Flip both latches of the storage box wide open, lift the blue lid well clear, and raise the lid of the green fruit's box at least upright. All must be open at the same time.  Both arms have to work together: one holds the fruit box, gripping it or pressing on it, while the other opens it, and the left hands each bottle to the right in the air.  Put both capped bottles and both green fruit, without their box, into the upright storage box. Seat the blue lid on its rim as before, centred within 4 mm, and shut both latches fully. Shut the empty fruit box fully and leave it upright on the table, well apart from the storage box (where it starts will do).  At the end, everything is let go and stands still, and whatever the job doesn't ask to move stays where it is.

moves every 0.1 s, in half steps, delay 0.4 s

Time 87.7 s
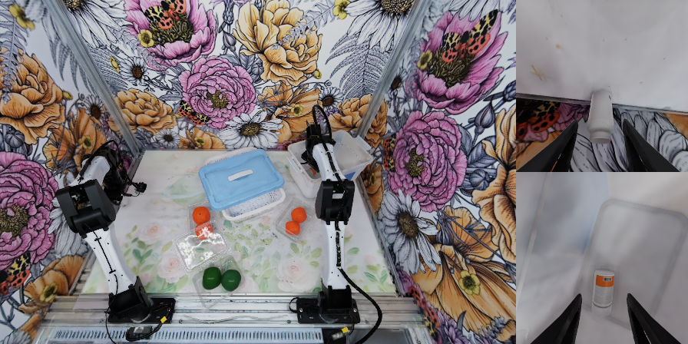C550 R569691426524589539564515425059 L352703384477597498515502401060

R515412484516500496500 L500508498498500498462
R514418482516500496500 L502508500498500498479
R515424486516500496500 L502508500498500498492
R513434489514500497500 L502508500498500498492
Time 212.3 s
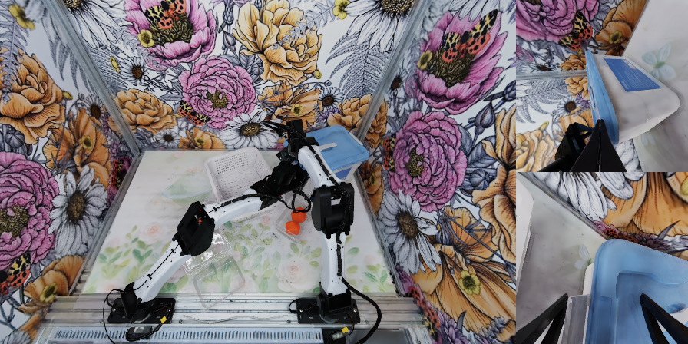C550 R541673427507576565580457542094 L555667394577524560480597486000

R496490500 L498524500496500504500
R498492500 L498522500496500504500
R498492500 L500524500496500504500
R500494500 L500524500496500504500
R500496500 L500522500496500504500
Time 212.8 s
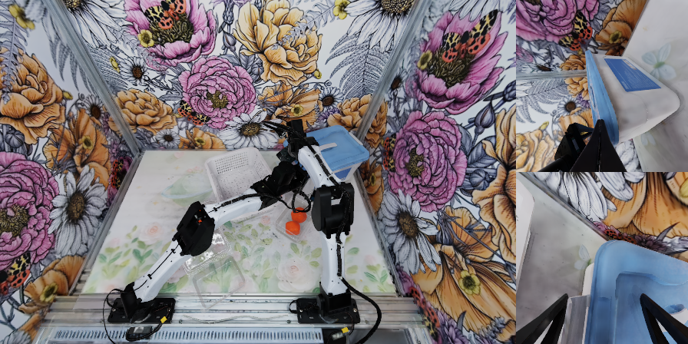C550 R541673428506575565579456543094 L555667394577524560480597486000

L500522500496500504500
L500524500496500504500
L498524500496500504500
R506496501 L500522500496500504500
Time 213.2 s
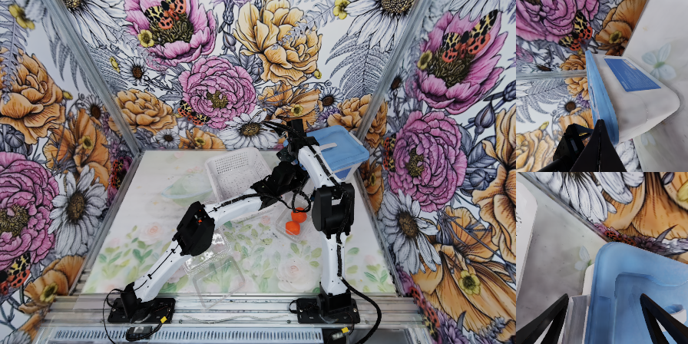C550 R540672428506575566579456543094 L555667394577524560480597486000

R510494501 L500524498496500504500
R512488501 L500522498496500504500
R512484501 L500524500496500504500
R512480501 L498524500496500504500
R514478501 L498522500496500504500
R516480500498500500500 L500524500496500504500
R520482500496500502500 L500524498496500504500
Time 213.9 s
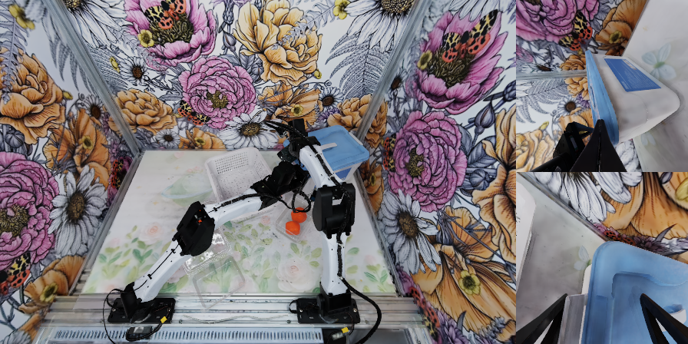C550 R541672428505575566579457543094 L555667394577524560480597486000

R520484500494502505500 L500524498496500504500
R518494498493502507500 L498524500496500504500
R512504497490500505500 L498524500496500504500
R506516495490500503500 L498524500496500504500
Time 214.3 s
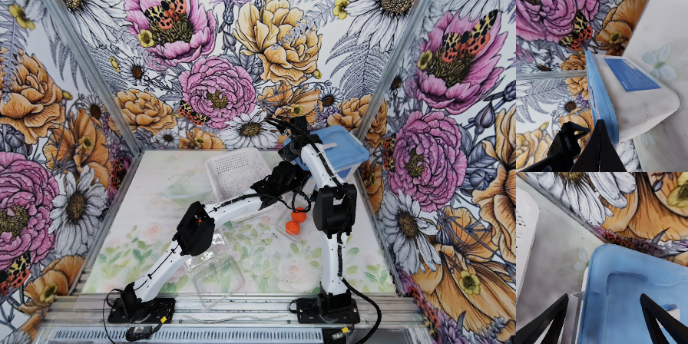C550 R542668428503575567579458544094 L555667394577524560480597486000

R502526496488500501500 L500524498496500504500
R498534496488498499500 L500524498496500504500
R498534496488498499500 L500524500496500504500
R498536498490500499500 L498524500496500504500
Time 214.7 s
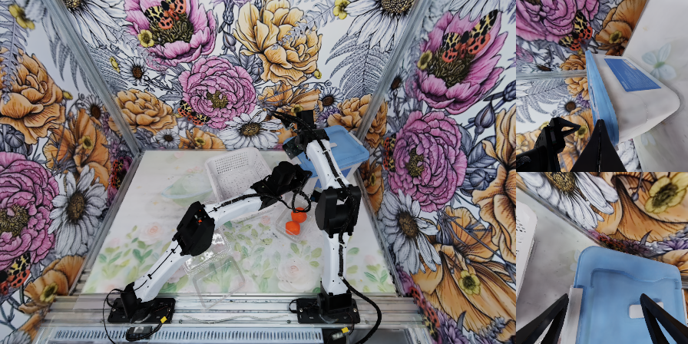C550 R545661429502573568581459542094 L555667394577524560480597486000

R498538498490500499500 L498522500496500504500
R498538500490500499500 L500524500496500504500
R498536500490500499500 L500522498496500504500
R498534500490500499500 L500524500496500504500
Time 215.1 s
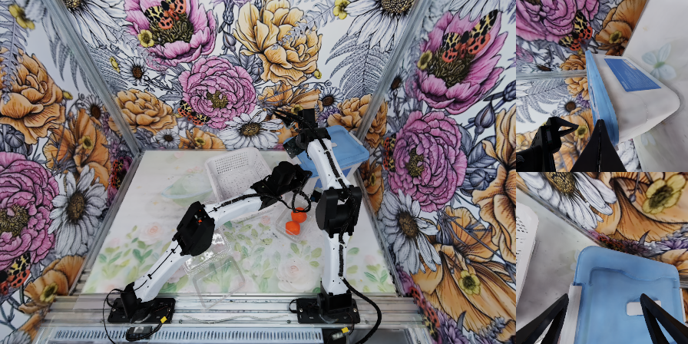C550 R546660428501573568581459542094 L555667394577524560480597486000

R498524500494500499500 L498524500496500504500
R500516498 L498522500496500504500
R500514498 L500524500496500504500
R502514498 L500522498496500504500
R500514498 L500522498496500504500
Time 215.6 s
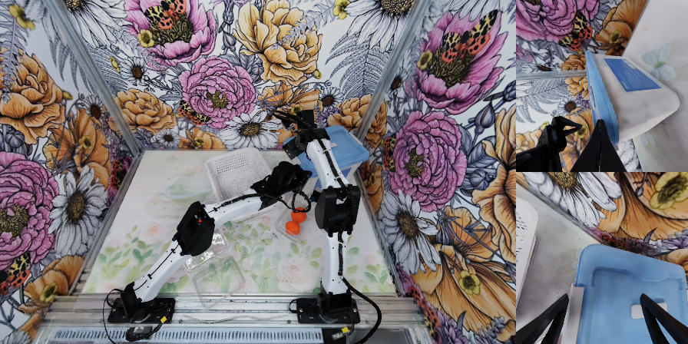C550 R545663428501575566581461544094 L555667394577524560480597486000

R502514498 L500522500496500504500
R500514498 L498522500496500504500
R502514498 L498522500496500504500
R502514498 L500524500496500504500
R502512498 L500522498496500504500
R502512498 L500522498496500504500
R502512498 L500522500496500504500
R502504498 L498522500496500504500
R502496498 L498522500496500504500
R504492500496500500500 L500522500496500504500
R506490499496500502500 L500524500496500504500
R510492501495502507500 L500522500496500504500
R516492502495502511500 L500522500496500504500
R523494506495502513500 L500522500496500504500
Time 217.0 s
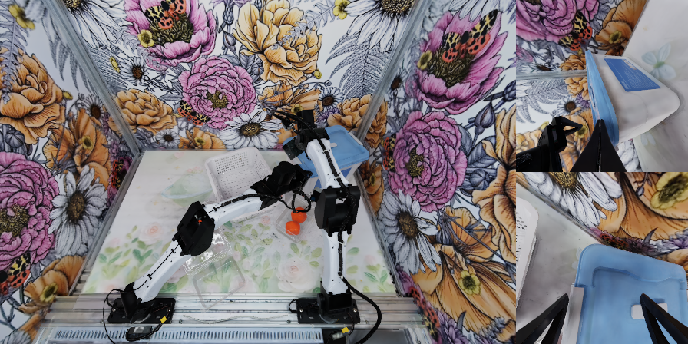C550 R545663428501576565581461544094 L555667394577524560480597486000

R527494505497504514500 L500522500496500504500
R522494504499504510500 L500522500496500504500
R522498504501506506500 L500522500496500504500
R522502504500506502500 L500522500496500504500
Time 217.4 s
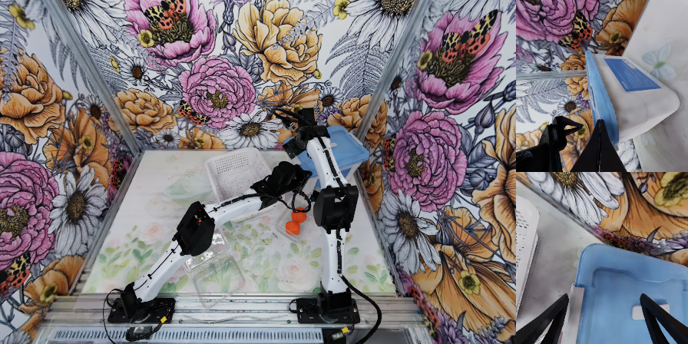C550 R546664429498578563581465546094 L555667394577524560480597486000

R524504504500508502500 L500522500496500504500
R525508506500508500500 L500522500496500504500
R525514506502506500500 L500522500496500504500
R525514506502506498500 L500524500496500504500
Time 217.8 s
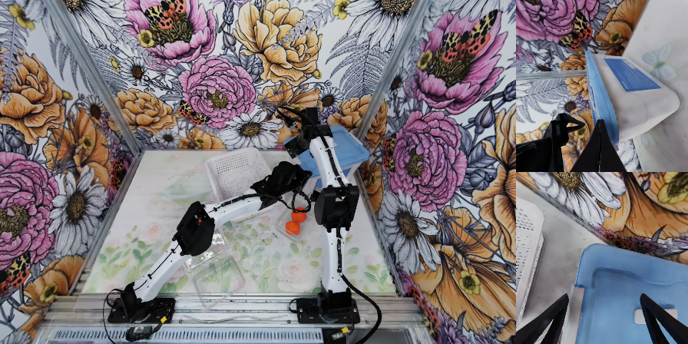C550 R546664429494579562583469547094 L555667394577524560480597486000

R525514506500508498500 L500522500496500504500
R525514506500508496500 L500522500
R525514506500508496500 L500522500496500504500
R525514506498508496500 L500522500496500504500
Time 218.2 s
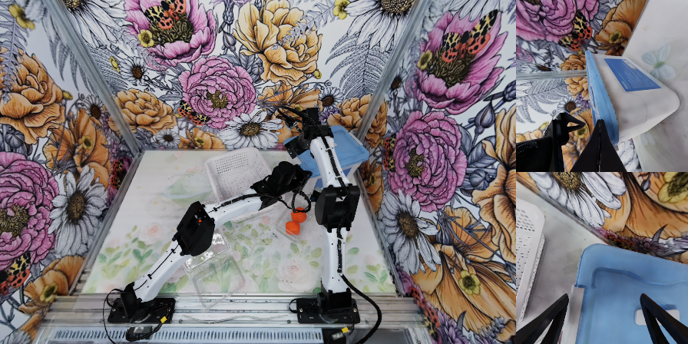C550 R546664429493578562583470547094 L555667394577524560480597486000

R525514506498508496500 L500522500496500504500
R525514506498508496500 L500522500
R525514506498508496500 L500522500496500504500
R525514506498508496500 L500522500496500504500
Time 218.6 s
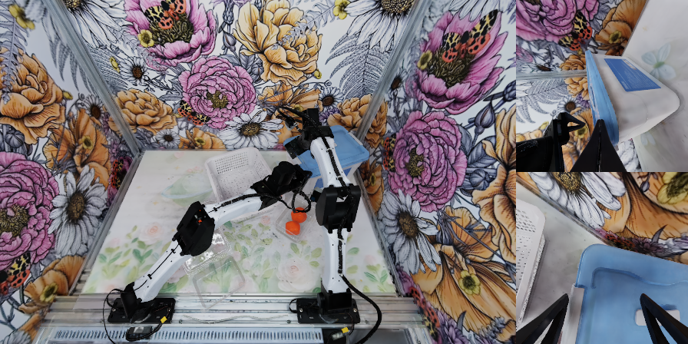C550 R546664429492578562583470547094 L555667394577524560480597486000

R525514506498508496500 L498522500496500504500
R525514506498508496500 L500522500496500504500
R525514506498508496500 L500522500496500504500
R525514506498508496500 L500522498496500504500
R525514506498508496500 L500522500496500504500
R512506501498508496500 L498512500496500504500
R500500498498508496500 L498504500496500504500
R496496498498508496500 L498494498496500504500
R496492496500508496500 L500484498
R500470498500506496500 L493462495
R500448498 L487442489
R505444491 L467428475
R510442481 L450414461
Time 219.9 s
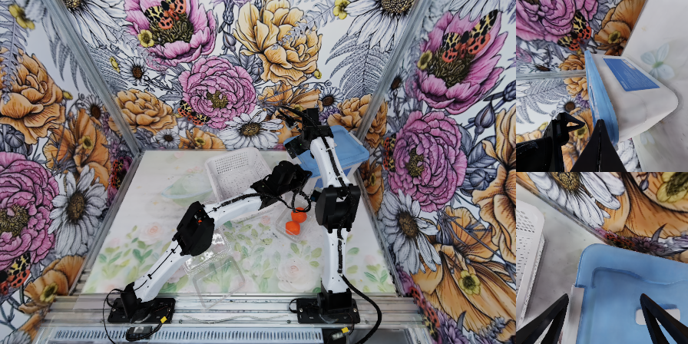C550 R546664429493578562584470546094 L555667394576526559479597485000

R539448448 L433398448505500493500
R568434435506500501500 L435354450516500478500
R594420418510500501500 L452272463532500459500
R616412416514502499500 L472208477542500441500
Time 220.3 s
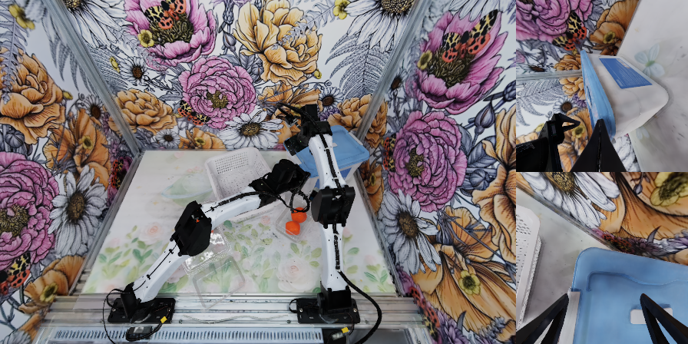C550 R546663430496580560584470545094 L549672390573539557468592477000

R593410444520500500500 L493210493546500439500
R555408464524494502500 L504242504544500441500
R506408481524482504460 L491286515533498450500
R476418480519472504460 L470314521522494460500
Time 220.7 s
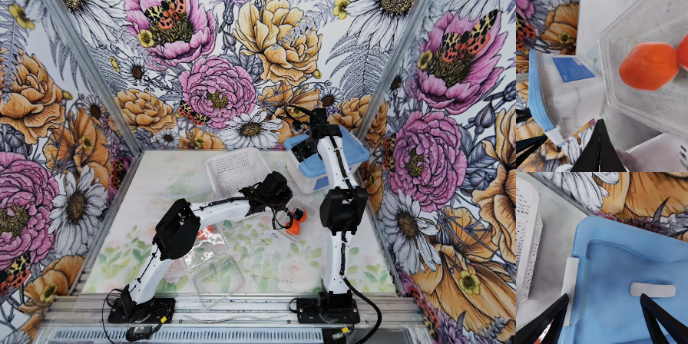C550 R556664419498584554585473546094 L536684380564558550453581465000

R447422455511452507460 L426332525507488469500
R426424425505436508471 L387340533494482477500
R401430391501426508480 L360350528484478478500
R386440369501424508494 L355366517480476478500
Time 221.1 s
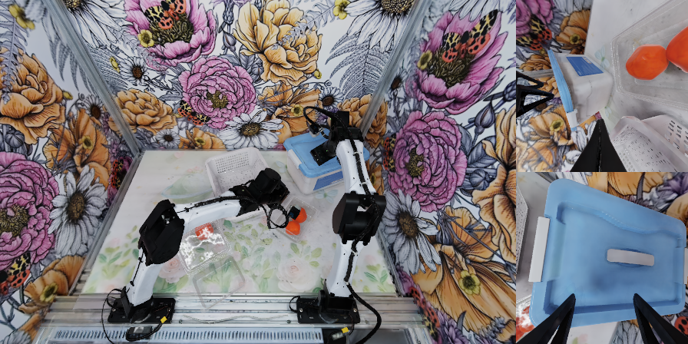C550 R568661412498584554584472547054 L530678376564558550453581465000

R373460356499428506500 L359388496474476477500
R367474359501432506500 L368402485472476477500
R374484364503440506500 L371408481471476473500
R382490369503446508500 L373412481471474471500
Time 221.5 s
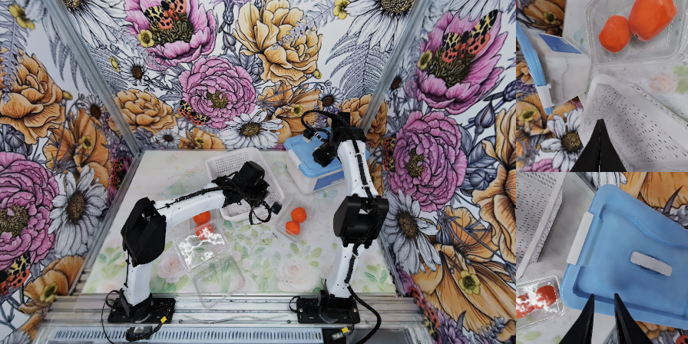C550 R559660400482587545568478570026 L504679377550575543451566443000

R387492375505450508500 L377416474473470469500
R388492381507452509500 L382422470473468467500
R388494385507454509500 L388430463470464463500
R388496387507458509500 L390438463470462461500
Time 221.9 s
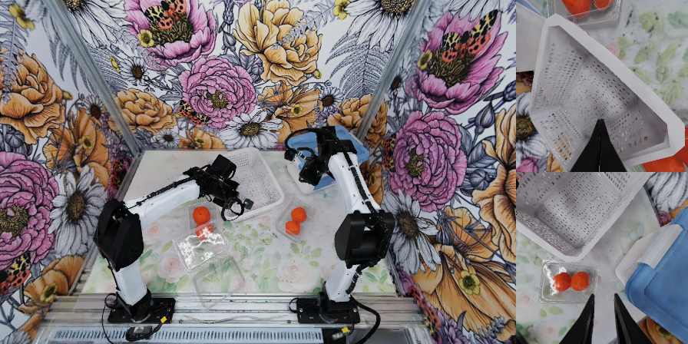C550 R540665377470591528543486589026 L475683369538590522459538417000

R390498386505460510500 L396444460470456459500
R392500386505462510500 L401452458470454459500
R396502388503466510500 L416458462472452459500
R397504392503468510500 L427464469476452458500
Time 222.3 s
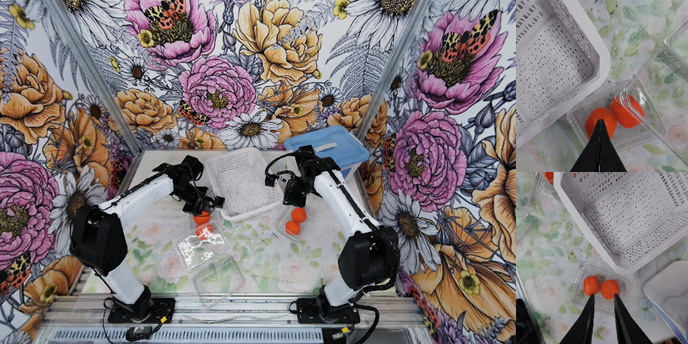C550 R523672357465593515518491598026 L449686356538592497481505402000

R399504394501470510500 L446474481478450458500
R399504396501472510500 L457486488478448460500
R399504396501470510500 L472500501480444460500
R399504396499470508500 L481508512482440464500
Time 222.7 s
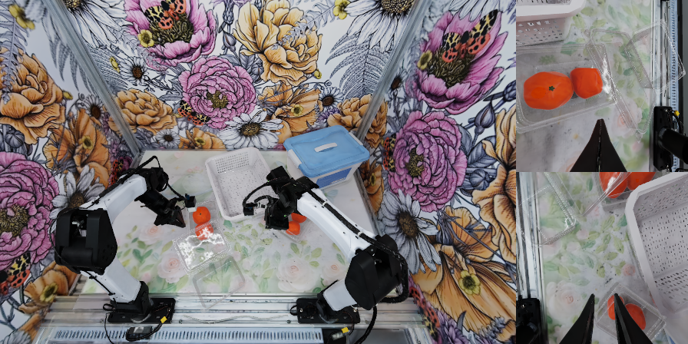C550 R508678339464593503497495600026 L432687343551583478507471405000

R409504411499474506500 L491510527491444469500
R420504426497478506500 L496512541498448476500
R439492452499488508500 L497510551509458487500
R451480471501492512500 L493508555518466494500
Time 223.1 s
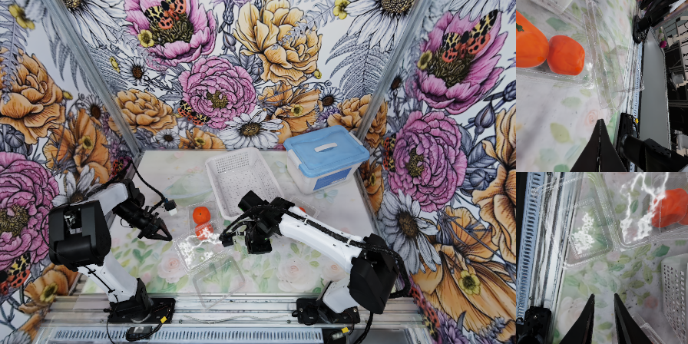C550 R493683320466594493475498597026 L425689331573562471524437427000

R463468488501498514500 L490506559528476503500
R470462497503500514500 L486508560535484507500
R474460501503502514500 L484508560539488510500
R476460500503500514500 L482508560541490512500
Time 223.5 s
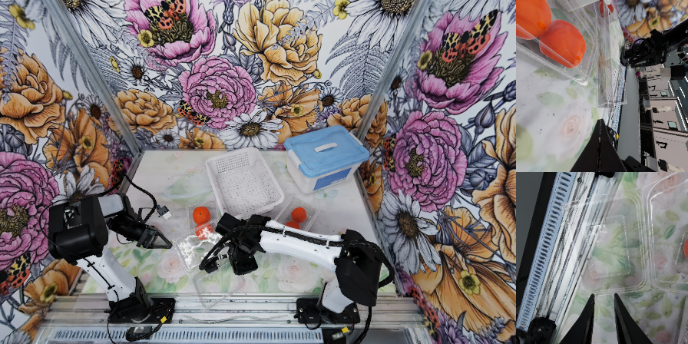C550 R483690307471594485461503592026 L426691327587544476528418450000

R478462500501500514500 L482510558541490512500
R478462500501500514500 L480510558541492512500
R482466500501500512500 L481508554539494512500
R490476497501500508500 L483508548535496513500
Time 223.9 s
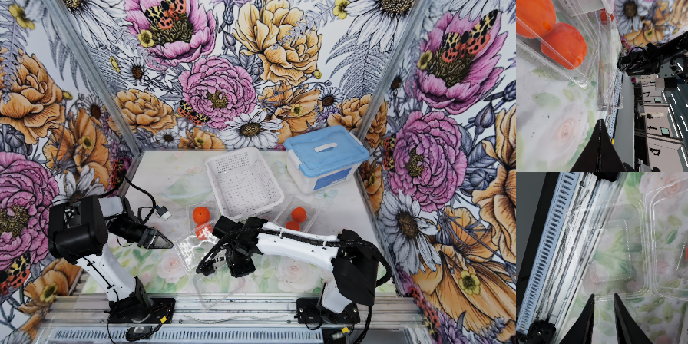C550 R482690306471594484461503592026 L427690327589540479528415455000

R495482494499500506500 L487508535529498511500
R497486494 L492510523519498506500
R498490496 L493512513511500505500
R500496498 L495508509506500503500
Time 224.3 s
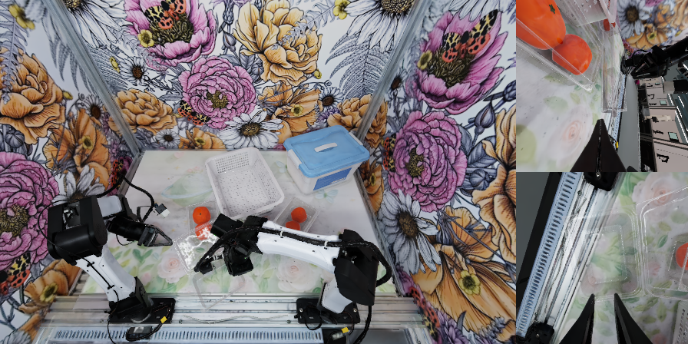C550 R479687306468594486461500592026 L425690331589544486531420449000

L498504504
L500502500
hold
hold
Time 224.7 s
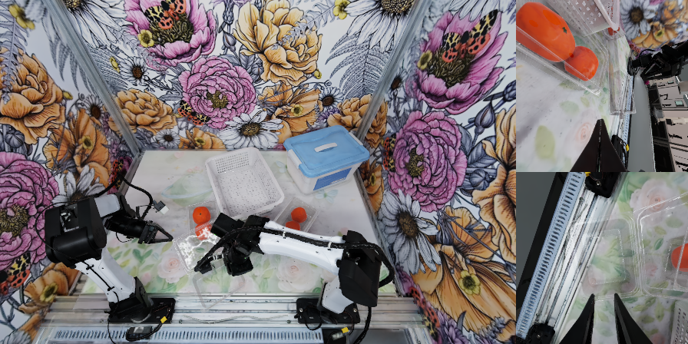C550 R479685306466593485461500592026 L424691334588547490534426443000

hold
R490528499
R480556498
R480558498
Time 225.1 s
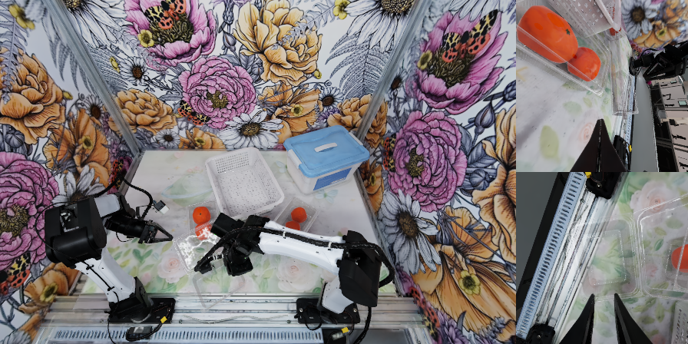C550 R479685306465593485461500592026 L424692334587548491534426442000

R479578494
R475584492
R471592491 L510506497
R471598491 L520510494
R469596493 L529516493
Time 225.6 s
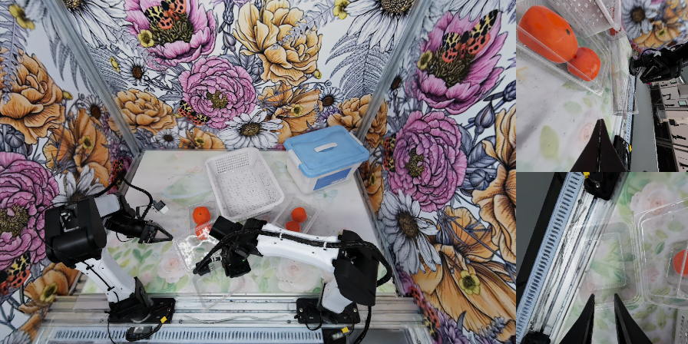C550 R477689305464592485461499592026 L424692334587548491534426442000

R467594495 L535520492500498498500
R474578497 L536522498
R482564500504504500500 L534522503502494498500
R488552503504504498500 L532520503502494498500
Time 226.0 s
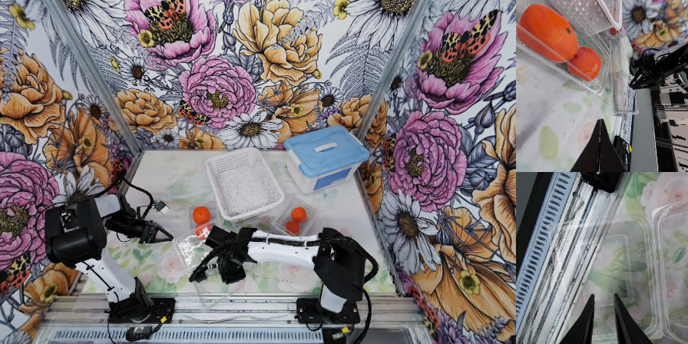C550 R473700303465592484460501592026 L425692334587548490535426442000

R492550503506504497500 L530518503504494498500
R498546502504504496500 L521514506
R506540501503502494500 L515508507
R508532503503502492500 L514486503515502505500
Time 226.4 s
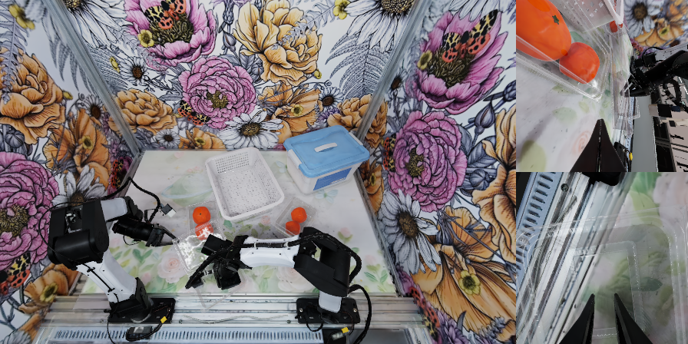C550 R468709302463592483460501592026 L431695332587548490535425443000

R510532503503502492500 L518466496525510514500
R512532503503502492500 L523456490534514521500
R512530503503502492500 L520458484535516525500
R512528503503502492500 L516472480531516527500
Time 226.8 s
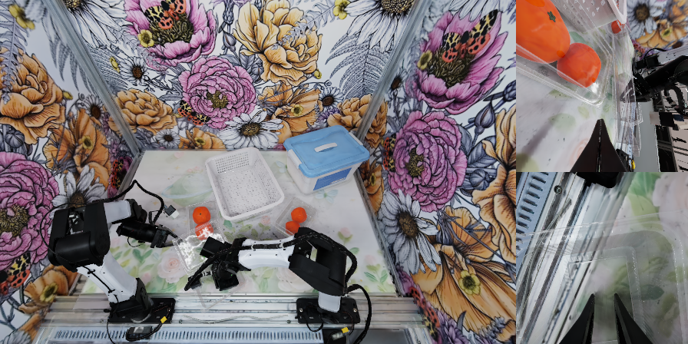C550 R466711302462591484461500592026 L433697333587549492536426443000

R510520501501502494500 L514482480529516529500
R510520501501500494500 L514486482529516529500
R510518499501500494500 L513486485531514531500
R510518499 L515488484533514531500
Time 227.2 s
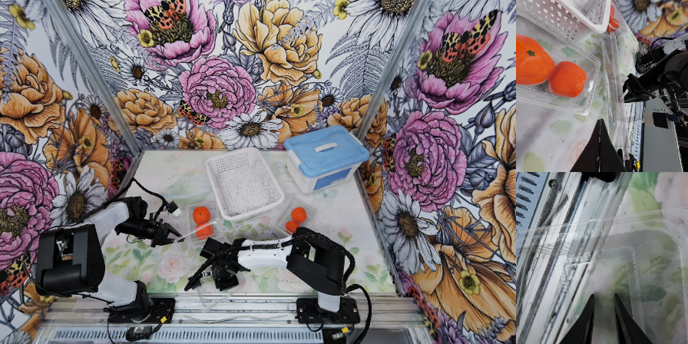C550 R467712302463592485461500592026 L436687332582558497537443427000

R510518499499500494500 L515488486535514533500
R510518499499500494500 L508500495524508524500
R510518499501500494500 L504504500522504522500
R510518499501500494500 L504506502520502520500
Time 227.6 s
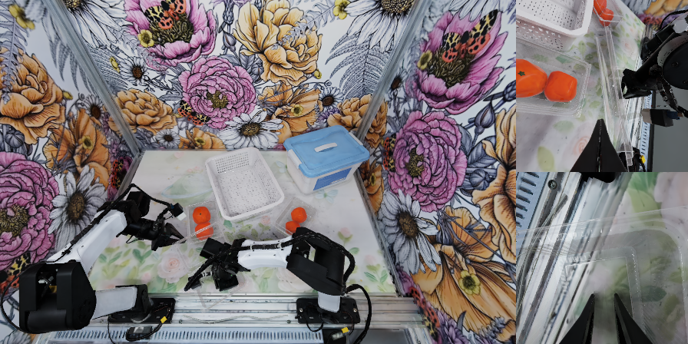C550 R466712302463592485462499592026 L440681328573568501536462415000

R510518499499500494500 L508502501522506522500
R512518499499500494500 L505502506520504516500
R512518499499500494500 L503504512516500515500
R512518499499500494500 L503502514517500512500
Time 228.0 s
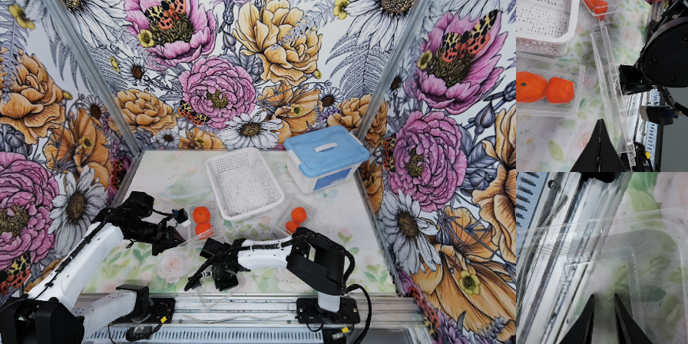C550 R466712302462591485462499592026 L443678324565576506533479408000

R512518499499500494500 L507498513519502512500
R512518499499500494500 L507496513523502512500
R512518499499500494500 L508494515523502514500
R512518499499500494500 L506496518519500510500
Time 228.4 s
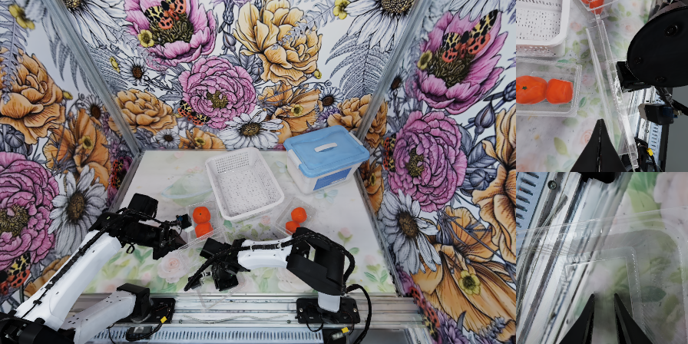C550 R466712302462591485462499592026 L444678321561579508530486406000

R512518499499500494500 L502500522513498507500
R512518499499500494500 L501500526511496505500
R512518499499500494500 L503500526510498503500
R512518499499500494500 L503500526510498501500
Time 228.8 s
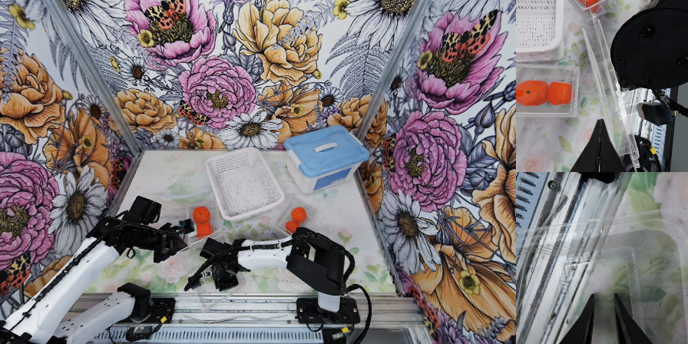C550 R466712302462591485462499592026 L445676319557582512527495404000

R512518499499500494500 L505498526510498501500
R512518499499500494500 L504498522508498501500
R512518499499500494500 L504498516506500499500
R512518499499500494500 L503498510
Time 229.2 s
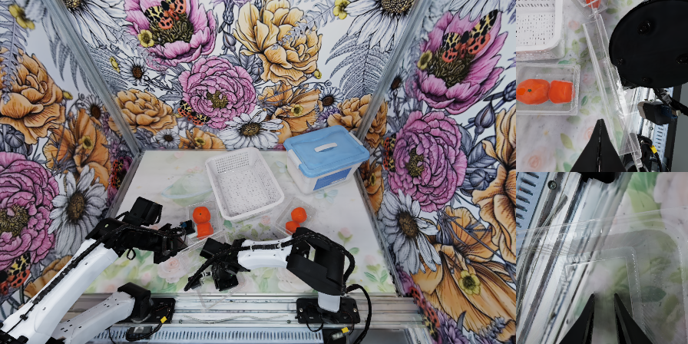C550 R466712302462591485462499592026 L445677319555583513528497404000

R512518499499500494500 L500498504
R512518499499500494500
R512518499499500494500
R512518499499500494500
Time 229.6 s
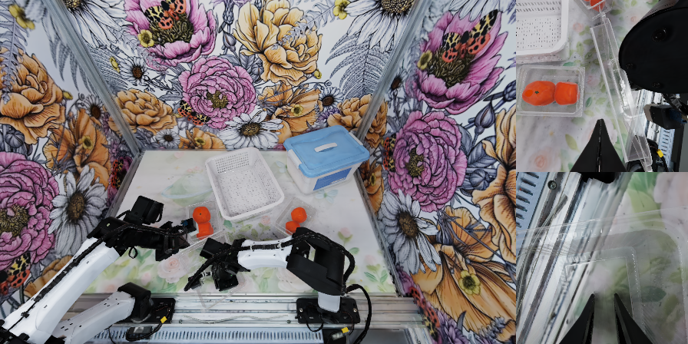C550 R466712302462591485462499592026 L445677322554582516529500404000

R512518499499500494500
R510498501499500494500
R510480503499500494500
R525454506499500494500
R539428508501500494500
R537422508
R535402511
